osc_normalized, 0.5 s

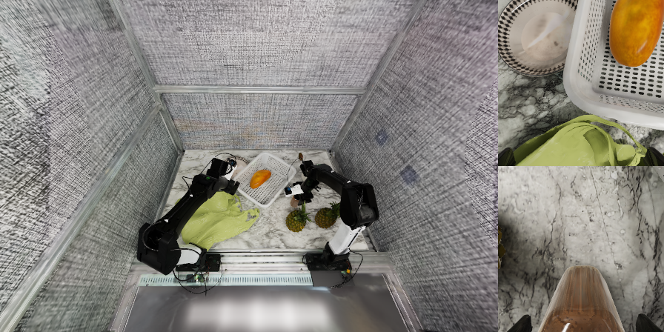R 306 -205 71, -7 25 -96, 98 18 -3, 74. L 331 174 194, 56 -22 -80, -48 -87 -10, 92. Camera -132 79 882, 64 -1 -77, -1 -100 1

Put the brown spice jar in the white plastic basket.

[0.000, 0.004, -0.008, 0.001, 0.006, -0.003, 0.27, 0.000, 0.000, 0.000, 0.000, 0.000, 0.000, -0.99]
